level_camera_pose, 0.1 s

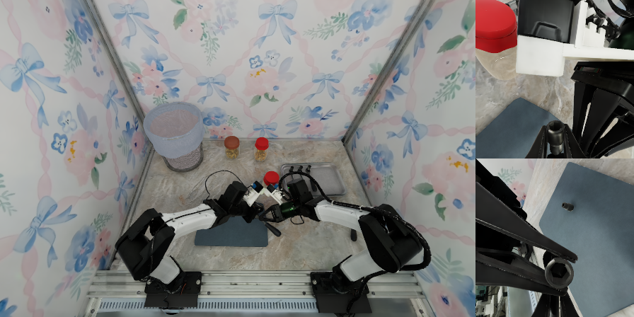R 106 796 333, -88 47 -10, 39 81 43, 10. L 93 782 368, 74 61 28, 53 -27 -81, 15. Camera 901, 0 78 63, 100 -1 0
R526699333412547490539581543010 L523695342574561528553473419015

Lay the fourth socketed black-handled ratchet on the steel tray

R526699334412546491538581544000 L523693345561563549567492426000
